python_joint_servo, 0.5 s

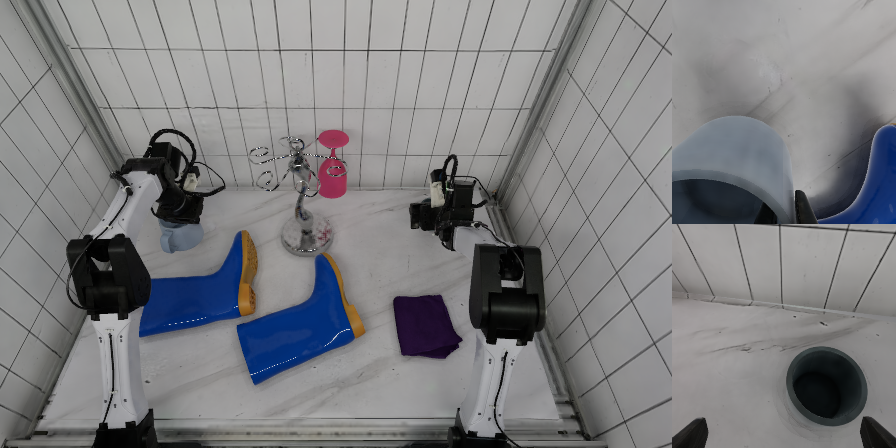R joints -3 118 80 4 -10 -7, 574 -308 123, 82 13 -56, 16 -99 1, 90. L joints 2 135 130 -68 5 8, 529 311 125, 30 -7 -95, -12 -99 4, 9. Camera -136 -57 886, 65 0 -76, 0 -100 0
right.servo_j([-0.055, 2.065, 1.399, 0.074, -0.174, -0.125])
right.gripper.move(0.090)
left.servo_j([0.033, 2.361, 2.277, -1.182, 0.085, 0.136])
left.gripper.move(0.009)

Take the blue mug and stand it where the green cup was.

right.servo_j([0.050, 1.845, 1.063, 0.275, -0.090, -0.106])
right.gripper.move(0.080)
left.servo_j([-0.075, 2.187, 2.145, -1.222, 0.014, -0.168])
left.gripper.move(0.000)
